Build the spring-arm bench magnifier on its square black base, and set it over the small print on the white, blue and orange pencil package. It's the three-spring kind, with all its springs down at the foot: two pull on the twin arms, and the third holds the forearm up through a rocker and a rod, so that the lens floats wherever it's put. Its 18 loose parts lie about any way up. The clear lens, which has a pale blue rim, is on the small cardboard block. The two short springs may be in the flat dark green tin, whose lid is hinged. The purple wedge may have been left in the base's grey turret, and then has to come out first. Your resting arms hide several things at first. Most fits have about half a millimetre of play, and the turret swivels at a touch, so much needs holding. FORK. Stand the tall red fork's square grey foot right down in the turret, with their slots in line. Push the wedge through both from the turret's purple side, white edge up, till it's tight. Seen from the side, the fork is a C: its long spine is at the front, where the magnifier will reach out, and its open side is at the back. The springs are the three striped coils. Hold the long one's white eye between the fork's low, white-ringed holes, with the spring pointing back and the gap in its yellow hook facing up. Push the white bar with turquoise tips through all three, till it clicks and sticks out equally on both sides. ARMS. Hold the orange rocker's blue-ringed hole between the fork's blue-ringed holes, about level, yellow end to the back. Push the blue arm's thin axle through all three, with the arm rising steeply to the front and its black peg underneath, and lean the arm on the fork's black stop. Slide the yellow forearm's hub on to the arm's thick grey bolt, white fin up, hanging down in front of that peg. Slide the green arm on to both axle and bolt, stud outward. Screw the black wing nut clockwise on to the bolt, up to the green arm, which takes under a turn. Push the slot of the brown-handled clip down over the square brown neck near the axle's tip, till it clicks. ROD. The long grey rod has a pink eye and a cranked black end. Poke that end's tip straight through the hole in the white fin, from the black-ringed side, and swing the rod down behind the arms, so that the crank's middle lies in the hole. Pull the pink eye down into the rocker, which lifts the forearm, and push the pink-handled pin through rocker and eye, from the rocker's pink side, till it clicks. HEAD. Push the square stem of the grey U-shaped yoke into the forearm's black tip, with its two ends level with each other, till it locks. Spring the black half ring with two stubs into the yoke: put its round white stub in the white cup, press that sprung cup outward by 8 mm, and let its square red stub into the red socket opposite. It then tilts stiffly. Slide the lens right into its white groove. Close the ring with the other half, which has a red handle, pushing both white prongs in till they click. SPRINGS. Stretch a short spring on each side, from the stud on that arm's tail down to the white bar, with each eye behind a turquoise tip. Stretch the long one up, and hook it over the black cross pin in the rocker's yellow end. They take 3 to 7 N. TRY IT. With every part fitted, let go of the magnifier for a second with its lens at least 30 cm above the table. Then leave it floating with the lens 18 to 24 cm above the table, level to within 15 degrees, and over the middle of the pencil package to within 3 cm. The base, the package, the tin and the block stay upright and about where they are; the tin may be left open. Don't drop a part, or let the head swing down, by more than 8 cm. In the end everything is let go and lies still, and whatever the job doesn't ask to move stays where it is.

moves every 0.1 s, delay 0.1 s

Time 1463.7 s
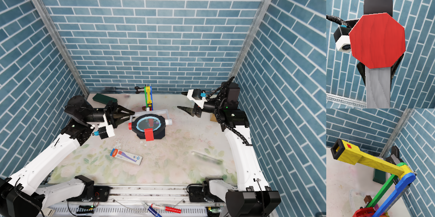C550 R519614358409515538528455585059 L474613337600493495506597476012

L502507513495501502490
L503507511495501502490
L503505509495501502490
L503504507495501502490
L503504507495501502490
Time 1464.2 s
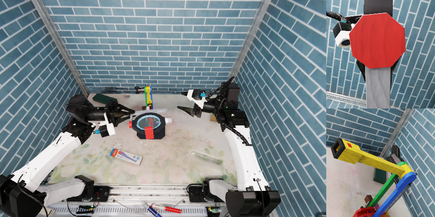C550 R519615358409515538528455585059 L474614338600493496506597476012

L503504507495501502490
L502505507495501502490
L501505504496500502490
L500504502497500501490
hold
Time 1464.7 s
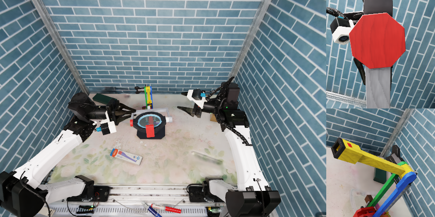C550 R519615358409515538528455585059 L475615340600495495504596472012

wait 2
L501501500
L502502501
L503504502501499500490
L503505503
L504506504
L504507505501498500490
L504507506
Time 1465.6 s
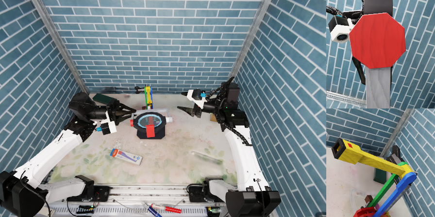C550 R519614357409515538528455585059 L475615341600495495504596472012

L503507506502497500490
L503507507
L502507508
L502507507
L502506505
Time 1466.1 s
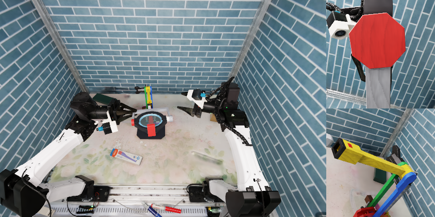C550 R519614357409515538528455585059 L475616342600495496504596473012

L502504502
L502503502
L502503502
L502503502
L501503502
L501504502
L501503502
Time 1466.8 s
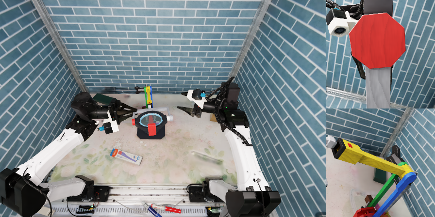C550 R519614357409515538528455585059 L475617343600495497504596474012

L501502501
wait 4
L500500499
L500501501
hold
L500501502
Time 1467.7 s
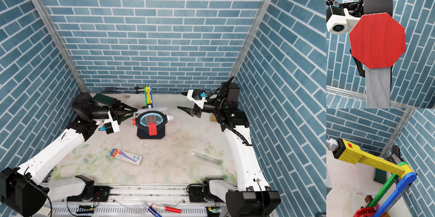C550 R519614357409515538528455585059 L476617344600495498504596474012

L500501503
L500501504500501500490
L500501504
L499500503
L498500503
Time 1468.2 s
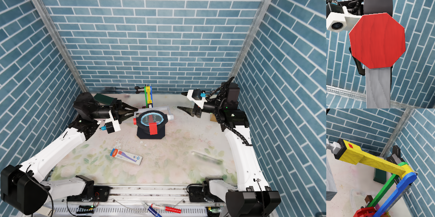C550 R519614357409515538528455585059 L476618345600495498505597474012

L498500503
L499500503
L498500503
L498500504
L498500505
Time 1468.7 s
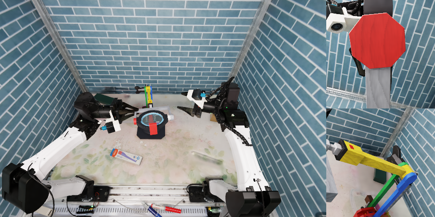C550 R519614357409515538528455585059 L476618345600494497505597476012

L497500505
L497500504
L497500504
L497500504
L497500504
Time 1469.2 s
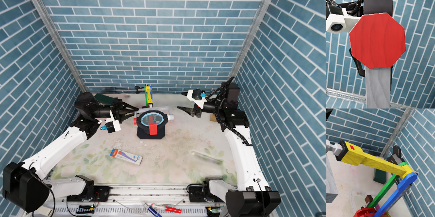C550 R519614357409515538528455585059 L476618345600494496505597476012

L498500503
L499499502
hold
hold
hold
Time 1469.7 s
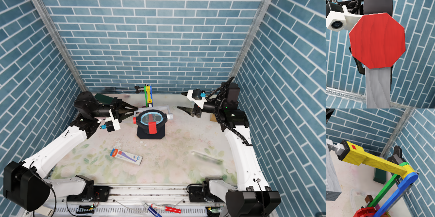C550 R519614357409515538528455585059 L476618346600495496504597475012

hold
hold
hold
hold
L500499500
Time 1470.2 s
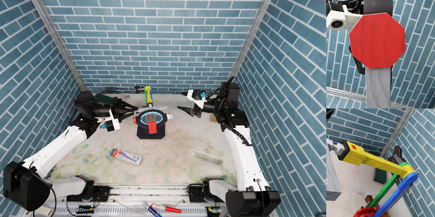C550 R519614357409515538528455585059 L476618346600495496504596474012

L500499501
L500499502
L499500502
L499500503
L500501503
L500501503
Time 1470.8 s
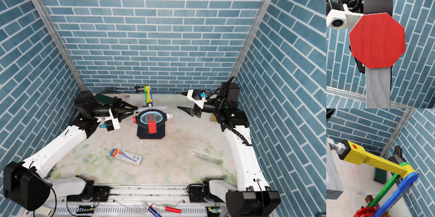C550 R519614357409515538528455585059 L475618347600495497504596474012

L500501503
L500501503
L500501504
L500502505
L500502504
L500502503
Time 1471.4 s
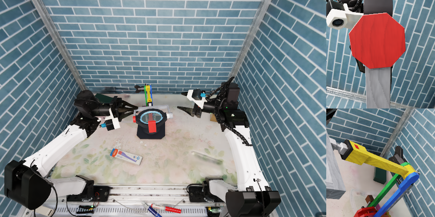C550 R519614357409515538528455585059 L475618347600495496504597475012

L500502502
L500502502
L500502502
L500502502
L500502502
L500502502
L500502501
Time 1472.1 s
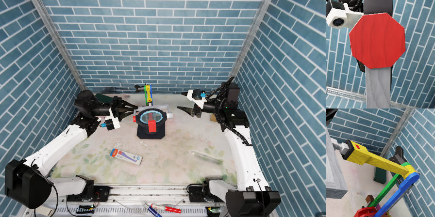C550 R519614357409515538528455585059 L475618348600495496504597475012

hold
L500499497
L500499497
L500499497
L500499498
L500499499
L500499500
L500500501
L500500502
L500501503501499500490
L500501504
L500501504
L500501505
L500502506
L499502507
L499502508
L499502508
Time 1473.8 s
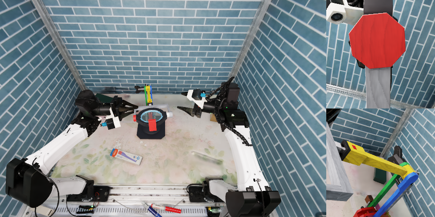C550 R519614357409515538528455585059 L475619349600495497504596474012

L499502508
L499503509
L499503509
L499503509
L499504510
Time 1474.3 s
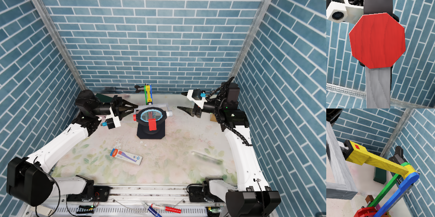C550 R519614357409515538528455585059 L475619350600494497505597475012

L499504509
L499503509
L499503508
L499503508
L499503508
L500503508
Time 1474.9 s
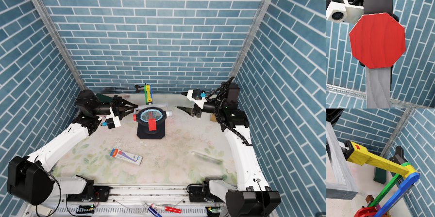C550 R519614357409515538528455585059 L475619350600494497505597476012

L500503508
L500503507
L499503505
L499501503
L500501503
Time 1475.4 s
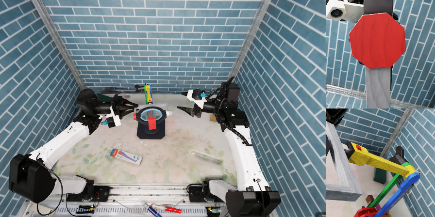C550 R519614357409515538528455585059 L475619352600495496504597475012

L500501503
L500501502
L500501502
L500501502
L500501502
L500500502
hold
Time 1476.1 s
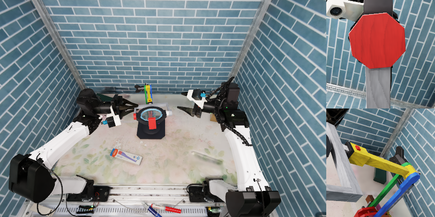C550 R519615357409515538528455585059 L475620352600495497504597474012

hold
L501499497
L501500497
L501499495
L502500493
L502500492
L502500490
L502500489
L503500487
L502500488
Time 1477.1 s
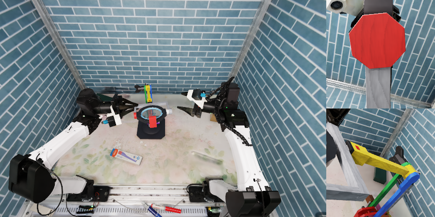C550 R519615357409515538528455585059 L475620353600495500505596474012

L502500489
L501500490
L501500490502503500490
L501500490502503500490
L502500489501503500490
L501500490
L501499492
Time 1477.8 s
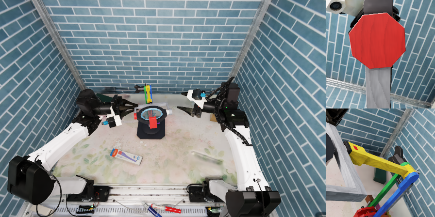C550 R519615357409515538528455585059 L475620352600495500504596474012

L501498495
L501498495
L501499496
L500498496
L500499497
L500499497
L500499497
L500499498
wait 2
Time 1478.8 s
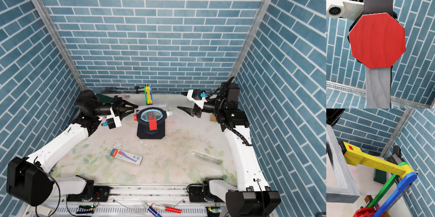C550 R519615357409515538528455585059 L475620351600495499504596474012

hold
hold
L500499500501500499523
L500499500501500499523
L500499500501500500519
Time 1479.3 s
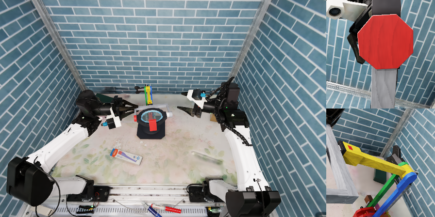C550 R519615357409515538528455585059 L475620350600495498504596474024

hold
hold
hold
hold
hold
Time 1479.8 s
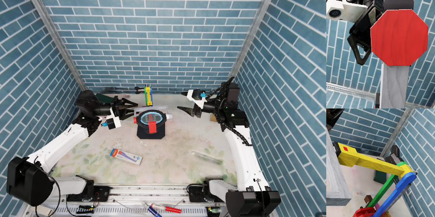C550 R519615357409515538528455585059 L475620350600495498504596474033

hold
hold
L500498500
L500497500
L500497500
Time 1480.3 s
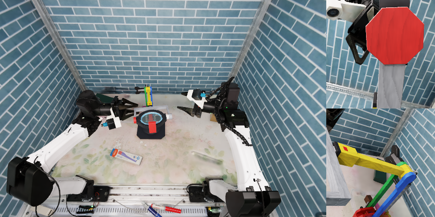C550 R519615357409515538528455585059 L475621350600496498504596474033

L500498500
hold
hold
hold
R499486495507501498512 L493500501
R497472490515502496512 L486500501
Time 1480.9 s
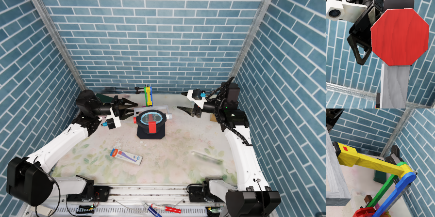C550 R519615357409515538528455585062 L475620350600495498504597474033

R497471490515503496507 L486500501
R498462485518503496500 L484501501
R499461483518503497500 L484503499
R499464485517503497500 L484505500
R499463482517503497500 L483507501498499500500
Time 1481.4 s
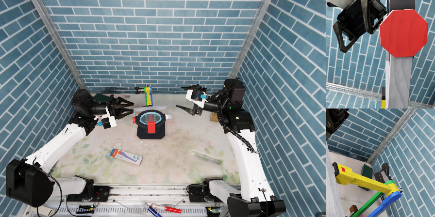C550 R517604352410512541526439575071 L471619350600495497504597476034

R500461480518503497500 L482506501
R500463481517503498500 L483506501
R501468482516504498500 L483506505498497500500
R502473485515505498500 L483507508497495500500
R503474486515505498500 L481508511497493500500
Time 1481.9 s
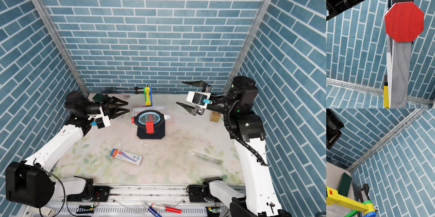C550 R516591344410505544525424560071 L464618351600495499505597477034

R503474487516506498500 L480508513497492500500
R499483482519506495500 L473508518497490500500
R494492477523506492500 L467509523496487500500
R491510480520504491500 L465509523496486499500
R491527488514504490500 L467509520496487499500
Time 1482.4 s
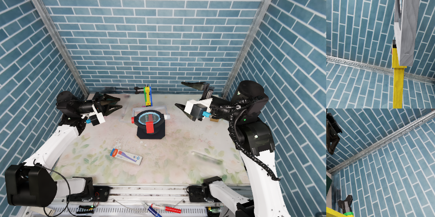C550 R513584333410500544521412542071 L455618357599495512508597479034

R490539498509504489500 L469509518496488499500
R493528506506504492500 L478509513496491499500
R494529505506504492500 L476509514496491499500
R495527499508503492500 L473509515496489499500
R493529494509501492500 L468509517496488499500
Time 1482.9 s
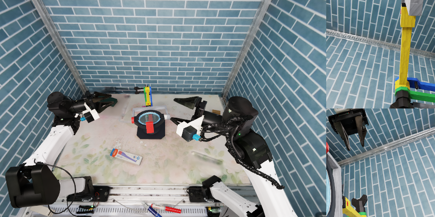C550 R509597328410506542509406534071 L444618363596495526511597480034

R496518497508501494500 L476510513496491499500
R497514500506502496500 L487509509496495499500
R497511499505501497500 L494509506496497499500
R496513496503499498500 L495509505496498499500
R498509497503500498500 L495509505496498499500
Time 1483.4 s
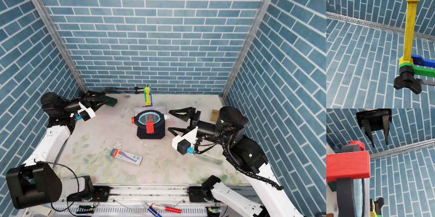C550 R506607324409512539500405530071 L438618365594495534512597481034

R498507498503500499500 L495508505497498499500
R498505498503500499500 L496508505497498499500
R498505499 L497508504497499499500
R498504500503500500500 L498507504497499499500
R499504500 L499504503
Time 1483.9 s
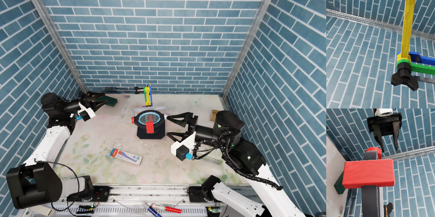C550 R505611322408514536497405530071 L437620366594495535513597479034

R499502501503501500500 L500502502
R499498501503501500500
R500496502503501501500
R500495504503502501500
R501495504503502501500
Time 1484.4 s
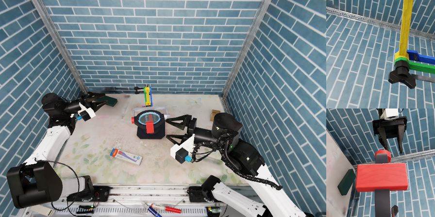C550 R505613321408516535495405529071 L437620366593495535513597478034

R501495504503502501500
R501495503503501501500
R500495503502501502500
R500495502
R500496501
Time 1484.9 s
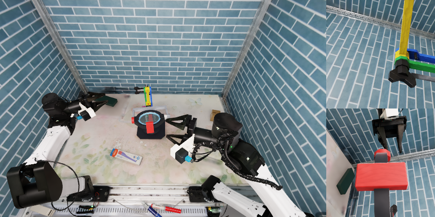C550 R505613321408515535495404528071 L437620367593495536514597478034

R500497502
hold
hold
hold
hold
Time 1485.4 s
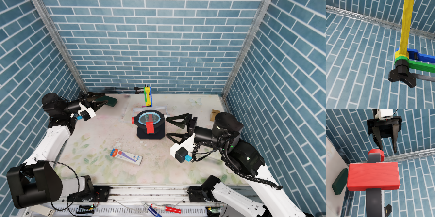C550 R505612321408513536497404527071 L437620367593495536514597478034

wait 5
R491500503501504500500
R483499508503507501500
R475501506502506501500
R475503509501506500500
R480502509501505500500
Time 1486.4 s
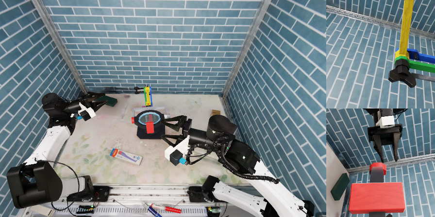C550 R499612320407513535496403526071 L437620367593495536514597478034

R484500511501505501500
R488498511502504502500
R489497510502504502500
R489498507
R490499505501502500500
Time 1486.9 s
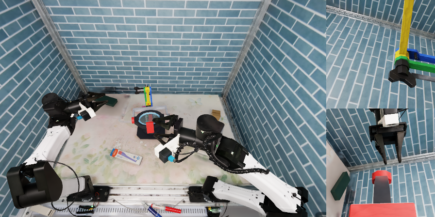C550 R493614322408514537496404526071 L437620367593495536514597478034

R491500505
R492501505500501500500
R492500504
R495498503
R497498502
